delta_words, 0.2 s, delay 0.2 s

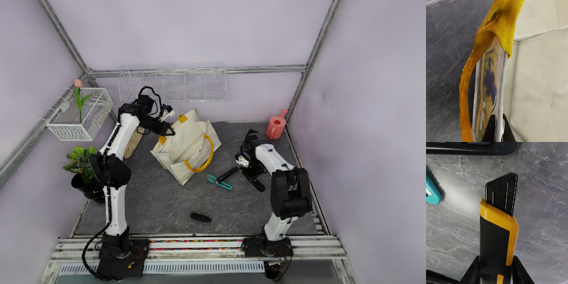R 177 797 413, 1 100 -4, 79 2 61, 33. L -217 663 594, 61 77 19, 69 -40 -60, 5. Camera 878, -1 78 63, 100 2 0

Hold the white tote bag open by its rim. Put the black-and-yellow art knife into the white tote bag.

R right 1 up 17 tipaway 2 close 33 L down 3 near 3 tipnear 1 close 5
